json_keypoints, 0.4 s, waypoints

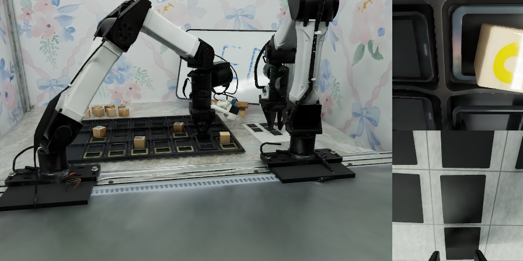R 238 -329 27, 0 0 -100, 9 -100 1, 31. L 211 -80 26, 7 -3 -100, -100 0 -7, 5. Camera -756 90 373, 93 -15 -32, -16 -99 0
{"right": {"points": [237.2, -328.7, 147.2, 235.3, -304.0, 27.0, 239.9, -354.6, 27.3]}, "left": {"points": [202.0, -76.6, 145.5, 198.3, -80.3, 25.0, 223.1, -80.4, 26.8]}}

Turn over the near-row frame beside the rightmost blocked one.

{"right": {"points": [237.0, -328.9, 147.0, 234.8, -302.9, 26.9, 239.6, -356.0, 27.2]}, "left": {"points": [202.5, -77.5, 146.9, 201.5, -81.7, 26.5, 221.4, -81.8, 28.0]}}
